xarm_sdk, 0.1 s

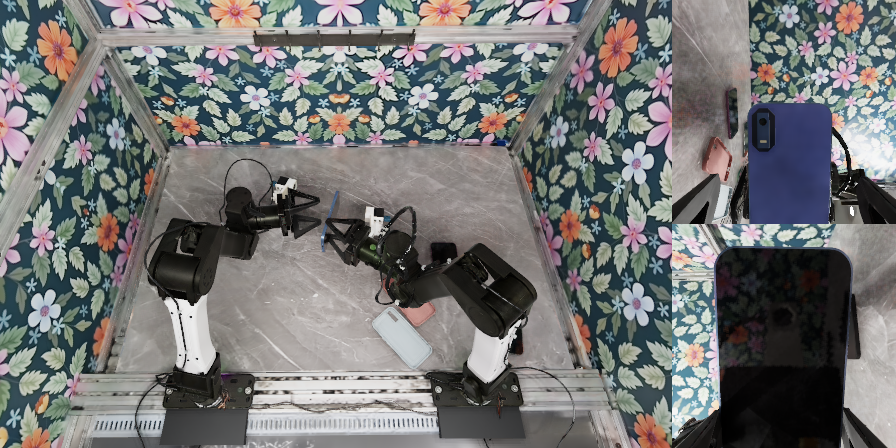R 336 22 168, 54 84 -2, -3 -1 -100, 72. L 393 64 165, 13 -99 -1, 2 -1 100, 94. Camera -121 10 970, 51 0 -86, -1 -100 -1
right.set_servo_cartesian([336.0, 22.3, 167.9, -91.4, 0.8, -33.0])
right.set_gripper_position(640)
left.set_servo_cartesian([393.0, 64.1, 164.5, 90.6, 1.2, 7.3])
left.set_gripper_position(842)

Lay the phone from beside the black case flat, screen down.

right.set_servo_cartesian([336.1, 22.3, 165.1, -91.7, 0.9, -33.0])
right.set_gripper_position(492)
left.set_servo_cartesian([392.1, 58.1, 165.6, 90.5, 1.0, 7.6])
left.set_gripper_position(846)
